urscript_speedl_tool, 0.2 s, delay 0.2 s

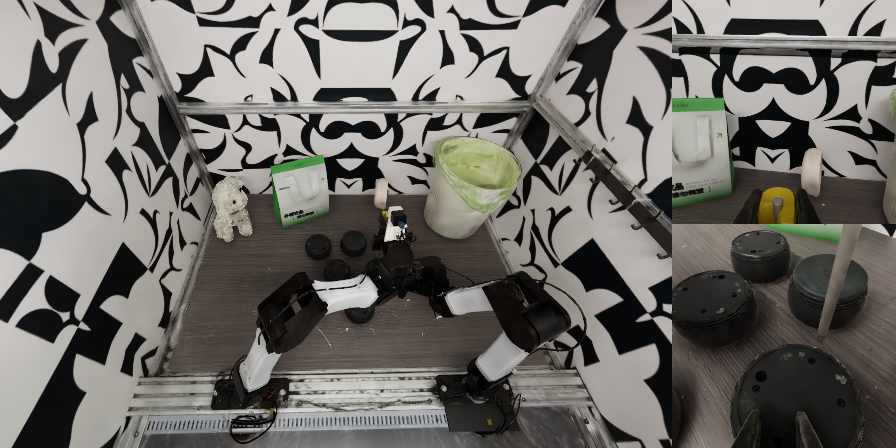R 181 842 465, -70 48 53, 61 1 80, 22. L 151 605 516, -11 -9 99, 99 -1 11, 22. Camera 898, 2 78 63, 100 -2 0

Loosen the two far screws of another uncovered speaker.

speedl(in_tool([0.000, 0.000, 0.000, 0.01, -0.01, 0.01]), a=5) # right
rq_move(197) # right
speedl(in_tool([0.000, 0.012, 0.005, -0.31, 0.01, -0.01]), a=5) # left
rq_move(255) # left
